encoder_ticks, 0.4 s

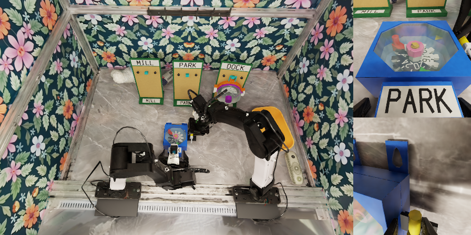R joints 38 110 72 -39 -17 41, 280 -21 50, -2 37 -93, -1 -93 -37, 28. L joints -84 106 31 3 -67 -69, 182 63 33, 93 -1 -37, -3 -100 -3, 92. Camera -187 37 990, 51 2 -86, 3 -100 0
2486,3297,2870,1601,1852,2512,28,1089,3253,2405,2081,1285,1262,92

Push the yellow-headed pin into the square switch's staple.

2462,3249,2900,1520,1855,2492,29,1005,3241,2488,1773,1271,1019,92
